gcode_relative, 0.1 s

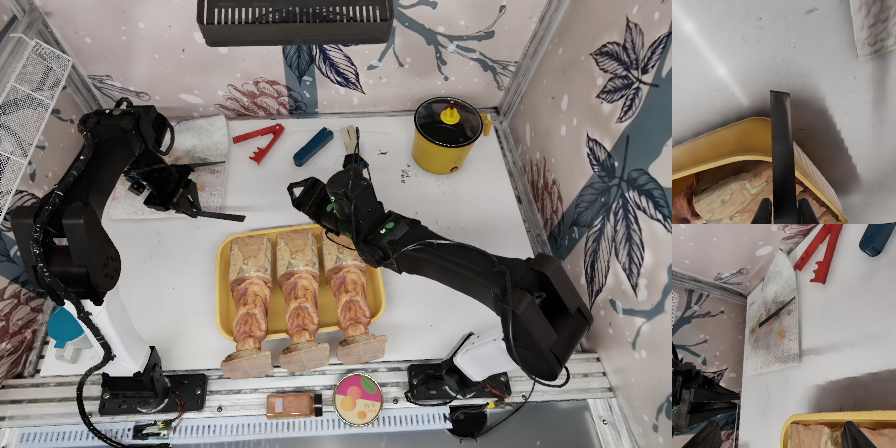R 330 -4 207, 68 59 -43, -2 -58 -82, 62. L 344 234 147, -10 -32 -94, 93 -37 3, 12. Camera -129 -45 883, 50 -3 -86, -4 -100 1

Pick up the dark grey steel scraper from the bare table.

T1 G91 G1 X-1.8 Y10.5 Z0.2 A1.5 B0.7 C0.8 S57.2
T2 G91 G1 X1.0 Y-2.5 Z0.9 A-0.3 B0.5 C2.0 S0.0
